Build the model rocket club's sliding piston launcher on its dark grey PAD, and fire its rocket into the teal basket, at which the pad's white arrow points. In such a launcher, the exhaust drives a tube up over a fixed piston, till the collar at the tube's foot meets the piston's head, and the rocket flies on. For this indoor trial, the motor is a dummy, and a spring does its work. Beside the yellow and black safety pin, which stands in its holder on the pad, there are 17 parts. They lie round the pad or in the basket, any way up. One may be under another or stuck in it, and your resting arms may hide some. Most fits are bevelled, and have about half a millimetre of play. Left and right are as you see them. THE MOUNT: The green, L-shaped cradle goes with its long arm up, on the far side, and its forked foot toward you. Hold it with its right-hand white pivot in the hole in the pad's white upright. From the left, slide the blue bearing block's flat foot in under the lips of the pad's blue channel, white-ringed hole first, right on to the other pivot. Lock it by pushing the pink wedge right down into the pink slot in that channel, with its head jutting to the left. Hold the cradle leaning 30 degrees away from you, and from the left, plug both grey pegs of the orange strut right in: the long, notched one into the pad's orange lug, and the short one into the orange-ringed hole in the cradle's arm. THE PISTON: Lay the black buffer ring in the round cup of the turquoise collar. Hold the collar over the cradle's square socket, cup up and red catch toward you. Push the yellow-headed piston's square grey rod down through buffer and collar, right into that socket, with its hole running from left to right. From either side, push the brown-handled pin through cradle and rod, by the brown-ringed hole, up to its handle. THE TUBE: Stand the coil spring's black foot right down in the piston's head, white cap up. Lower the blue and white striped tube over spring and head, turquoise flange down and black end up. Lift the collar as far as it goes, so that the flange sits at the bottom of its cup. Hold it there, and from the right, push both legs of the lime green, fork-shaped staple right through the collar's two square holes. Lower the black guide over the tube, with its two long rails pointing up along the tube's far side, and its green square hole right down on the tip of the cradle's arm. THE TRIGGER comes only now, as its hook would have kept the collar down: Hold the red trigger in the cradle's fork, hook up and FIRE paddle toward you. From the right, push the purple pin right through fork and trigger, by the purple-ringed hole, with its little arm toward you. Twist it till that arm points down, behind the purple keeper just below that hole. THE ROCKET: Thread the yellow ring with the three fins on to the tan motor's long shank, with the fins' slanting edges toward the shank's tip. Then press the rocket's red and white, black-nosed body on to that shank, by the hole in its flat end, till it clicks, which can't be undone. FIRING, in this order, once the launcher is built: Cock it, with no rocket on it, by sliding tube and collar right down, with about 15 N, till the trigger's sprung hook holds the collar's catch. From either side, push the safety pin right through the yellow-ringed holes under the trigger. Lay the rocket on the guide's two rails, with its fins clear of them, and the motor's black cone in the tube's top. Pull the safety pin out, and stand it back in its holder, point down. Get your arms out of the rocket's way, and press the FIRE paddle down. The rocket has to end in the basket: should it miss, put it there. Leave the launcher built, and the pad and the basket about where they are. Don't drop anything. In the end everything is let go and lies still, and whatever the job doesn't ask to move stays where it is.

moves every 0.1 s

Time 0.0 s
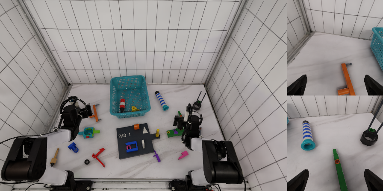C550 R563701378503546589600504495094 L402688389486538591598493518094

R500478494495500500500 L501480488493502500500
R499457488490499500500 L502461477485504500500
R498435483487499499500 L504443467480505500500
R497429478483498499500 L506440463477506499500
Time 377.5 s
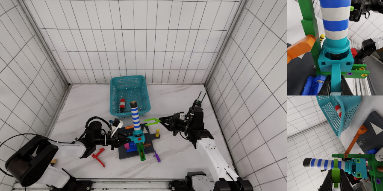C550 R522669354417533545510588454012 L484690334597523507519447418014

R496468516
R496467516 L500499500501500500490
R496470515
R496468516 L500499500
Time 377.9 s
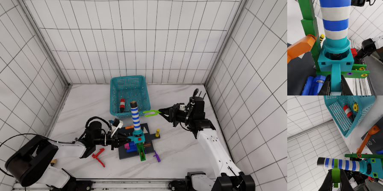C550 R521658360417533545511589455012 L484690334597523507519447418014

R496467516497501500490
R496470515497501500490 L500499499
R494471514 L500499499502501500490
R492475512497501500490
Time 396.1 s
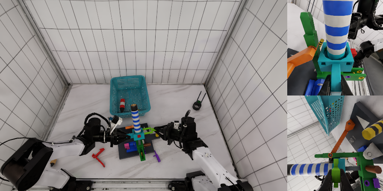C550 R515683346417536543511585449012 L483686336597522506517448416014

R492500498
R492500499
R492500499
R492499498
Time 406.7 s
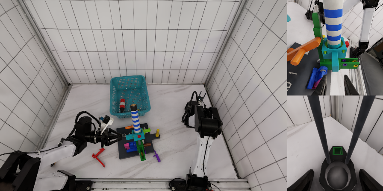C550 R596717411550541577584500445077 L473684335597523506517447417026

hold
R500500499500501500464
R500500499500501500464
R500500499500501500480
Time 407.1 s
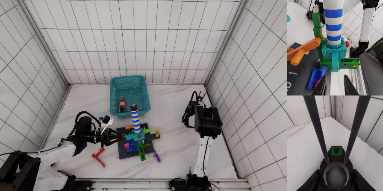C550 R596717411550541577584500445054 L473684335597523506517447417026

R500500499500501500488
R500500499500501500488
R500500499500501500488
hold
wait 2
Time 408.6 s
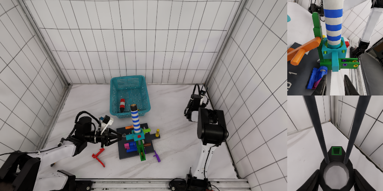C550 R596704410549548573584497446054 L473684335597523506517447417026

R471491479476489510490
R467502471472489511490
R465500464472489512490
R465493461474490512490
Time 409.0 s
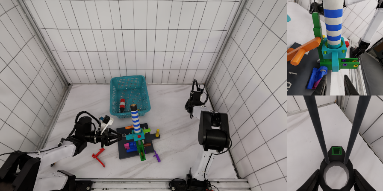C550 R589705403538569561589492454054 L473684335597523506517447417026

R466487456476491513490
R467485453476491513490
R473488462482493510490
R474489459482494510490
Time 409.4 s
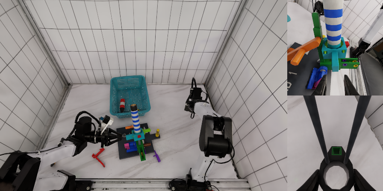C550 R582702393528584547592491462054 L473684335597523506517447417026

R473490456481494510490
R475487461484495510490
R475484459484495510490
R474483455483495510490
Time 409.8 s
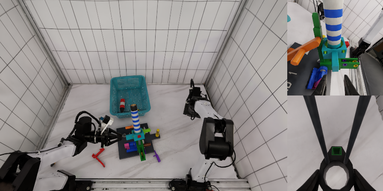C550 R578702384521591535594491466054 L473684335597523506517447417026

R476485457484496510490
R474485454483496510490
R474485451482497511490
R476486455484497510490
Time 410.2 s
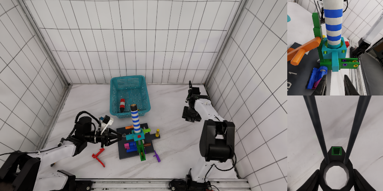C550 R572701372512598517595493471054 L473684335597523506517447417026

R475486452482497510490
R475486449480497511490
R477487455483498509490
R476488452480499510490
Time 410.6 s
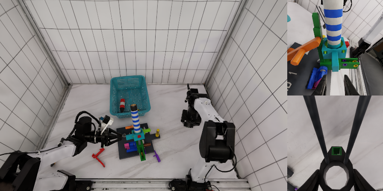C550 R568700363507600503596495473054 L473684335597523506517447417026

R475489448478499511490
R479489457482499509490
R478491454479499510490
R476491450476500510490
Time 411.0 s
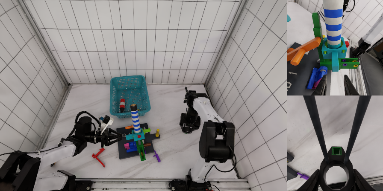C550 R563699354501599489597496475054 L473684335597523506517447417026

R476498448474500511490
R477503450474501510490
R480506455476501509490
R484509462481501507490
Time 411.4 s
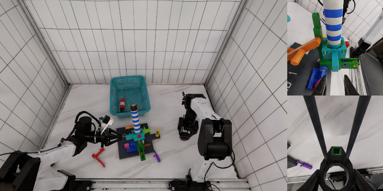C550 R559701345494596471597499475054 L473684335597523506517447417026

R488509470486501505490
R491508476489501504490
R492507482492501504490
R492507484492501504490
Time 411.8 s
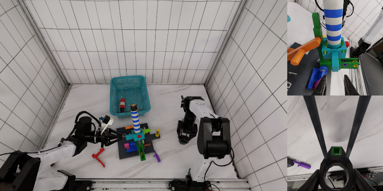C550 R558705342493594467597499475054 L473684335597523506517447417026

R492506484493501504490
R492506483492501504490
R492506483492501504490
R492504483492501503490
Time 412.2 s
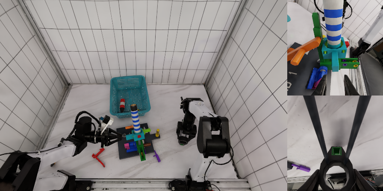C550 R558708342492594467597499475054 L473684335597523506517447417026

R492501483493501503490
R493498483493501503490
R493496482493500503490
R493495482492500503490
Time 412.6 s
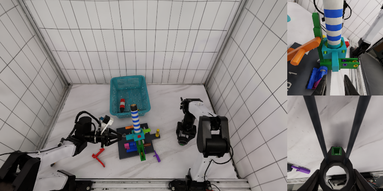C550 R557709342492594467597499475054 L473684335597523506517447417026

R493495482492500503490
R494495483493500503490
R495495485493500503490
R497496489495500502490
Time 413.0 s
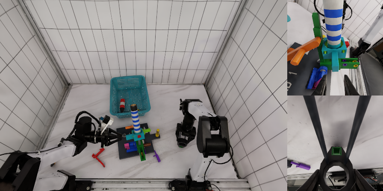C550 R556708339490592462597500474054 L473684335597523506517447417026

R499497494
R500498498
hold
hold
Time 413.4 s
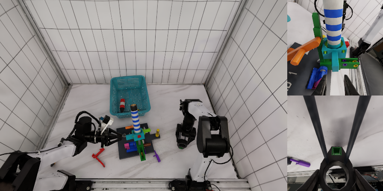C550 R556708337489591460597500474054 L473684335597523506517447417026

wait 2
R500503502
R500506502501500501490
R500506502
R500509502501500502490
R500511503501500503490
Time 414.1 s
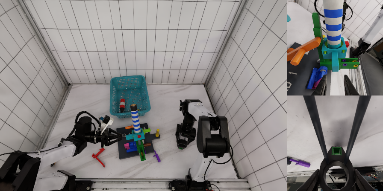C550 R555708337489591460597501474054 L473684335597523506517447417026

R501510503
R500508503
R501507503
R501506503
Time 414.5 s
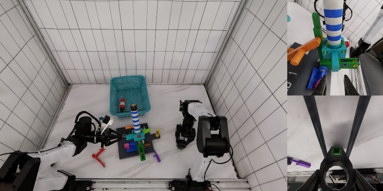C550 R555709337487591460597502475054 L473684335597523506517447417026

R501506503
R502506502
R502505502
R501503501
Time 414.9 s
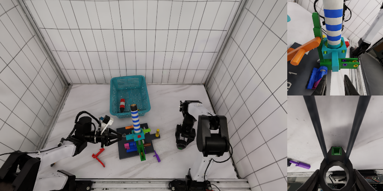C550 R555710338487591460597503475054 L473684335597523506517447417026

R501501501
R500501501
hold
R500501501501500500515
R500501501501500500515
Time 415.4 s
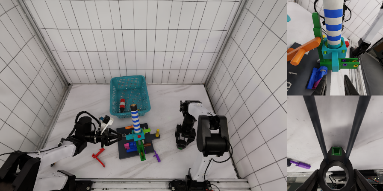C550 R555711338487591461597503475062 L473684335597523506517447417026

R500501501501500500512
hold
hold
hold
R500499498507500497500
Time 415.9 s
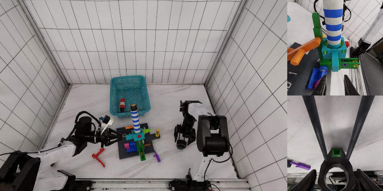C550 R555711338487591461597503475068 L473684335597523506517447417026

R500499497515500495500
R500496498522501493500
R500492505528501491500
R500493510530501490500
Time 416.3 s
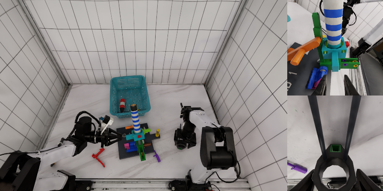C550 R555711334489596474597504475068 L473684335597523506517447417026

R500495511529502490500
R502496512522503492500
R502496515515503494500
R503496515509503496500
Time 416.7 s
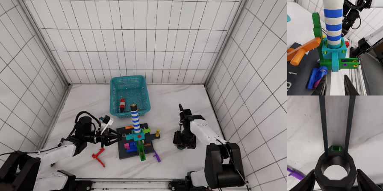C550 R554711334496600494597503476068 L473684335597523506517447417026

R502497512506502497500
R502497509505502497500
R502497508505501497500
R501497506504501498500
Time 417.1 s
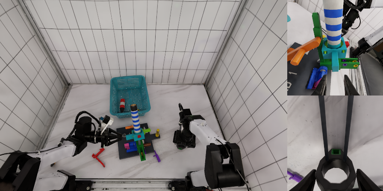C550 R555711335497600496597502475068 L473684335597523506517447417026

R501497504503501499500
R500497503
R500498502
hold
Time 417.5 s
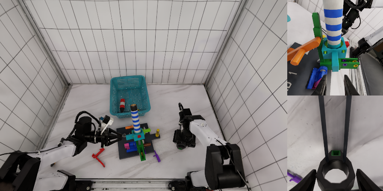C550 R555710336498600499597501474068 L473684335597523506517447417026

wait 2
R499502499
R499505499500499499500
R499506499
R499505498
R500504498
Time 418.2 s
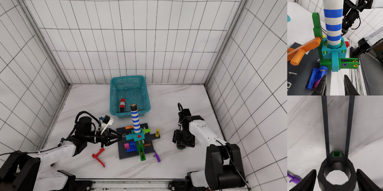C550 R554711337499600500597501475068 L473684335597523506517447417026

R500504497
R501504497
R501504497
R501502498
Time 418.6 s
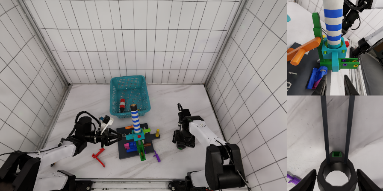C550 R554711336499600500597501475068 L473684335597523506517447417026

R500502499
R500502499
R500501499
hold
R500501499499500500474
R500501499499500500474
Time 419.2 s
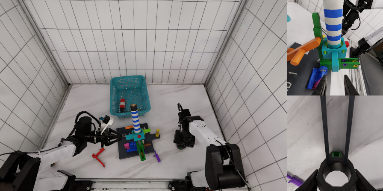C550 R555711336499600500597501475055 L473684335597523506517447417026

R500501499499500500485
R500501499499500500488
R500501499499500500488
R500501499499500500488
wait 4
R500486499 L499495507506497500500
R500471499 L498490515513495499500
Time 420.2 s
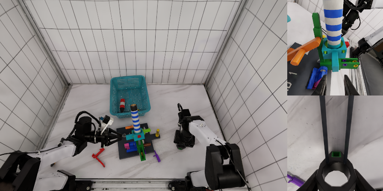C550 R555711336499600499597500475054 L473684335597523506517447417026

R500469499 L498489516514494499500
R497460504503498499490 L497486519517493499500
R495456504504496498490 L495484522518491499500
R494454504505495497490 L495484522518491499500
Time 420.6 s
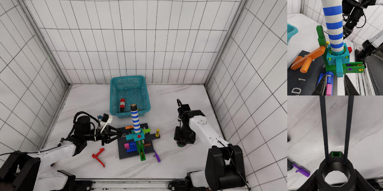C550 R553701338500600498597499478054 L472681339597520514521458412026

R489457513509493496490 L494481523520490498500
R484464519511491495490 L493478523521490498500
R484471520512492496490 L493479521520490498500
R483472526514493497490 L492480520519490498500
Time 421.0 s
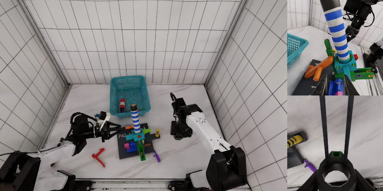C550 R548692342503600506599497487054 L471677344596516522526470408026

R482472530515494498490 L492479519519490498500
R478469535517494499490 L491478519519490499500
R475466537519494500490 L490478518519489499500
R474464537520494501490 L490477518519489498500
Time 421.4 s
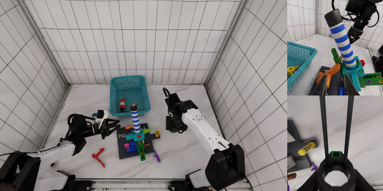C550 R541685350505598519600496496054 L470672349594510532533485407026

R473463537520495502490 L489474517520489498500
R481471529516497502490 L491479513516491498500
R480469528516497503490 L493486509511493499500
R478467527517497504490 L494490506507495499500
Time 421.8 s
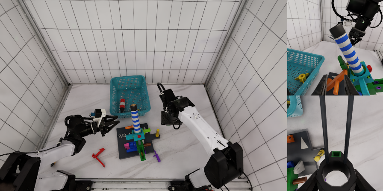C550 R534679356503595530600497501054 L468667352592505538538495408026

R471460531519496505490 L495494504505496500500
R477465527517497504490 L495495503504497500500
R476464526517497505490 L496496503503497500500
R475462525517497505490 L496496502503497500500
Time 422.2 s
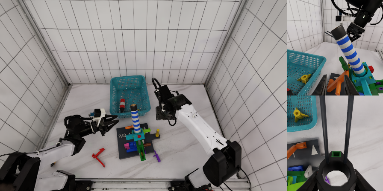C550 R527672361499592540600499506054 L468666353592504540540498408026

R469456526519496506490 L498497501
R475461523517498506490
R475460521518498506490
R474459520518498506490
